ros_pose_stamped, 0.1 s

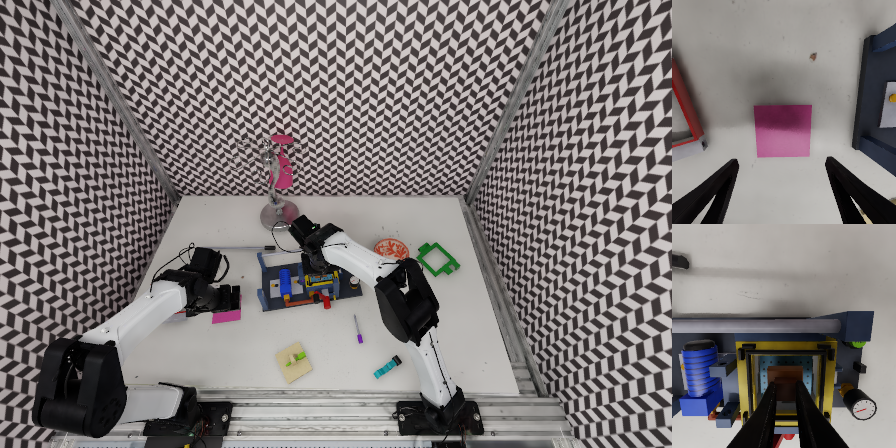R 375 -8 74, 29 6 -96, 17 -99 -1, 21. L 267 274 62, 25 3 -97, 15 -99 0, 90. Camera -107 -60 880, 63 0 -77, 0 -100 -1
right_pose: {position: {x: 0.3753, y: -0.0077, z: 0.0740}, orientation: {x: -0.986, y: -0.083, z: -0.147, w: 0.016}}
right_gripper: {position: 0.0208}
left_pose: {position: {x: 0.2673, y: 0.2735, z: 0.0616}, orientation: {x: -0.989, y: -0.074, z: -0.127, w: 0.008}}
left_gripper: {position: 0.0896}

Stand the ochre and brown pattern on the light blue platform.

right_pose: {position: {x: 0.3762, y: -0.0101, z: 0.0740}, orientation: {x: -0.986, y: -0.080, z: -0.143, w: 0.010}}
right_gripper: {position: 0.0100}
left_pose: {position: {x: 0.2673, y: 0.2735, z: 0.0616}, orientation: {x: -0.989, y: -0.074, z: -0.126, w: 0.009}}
left_gripper: {position: 0.0901}
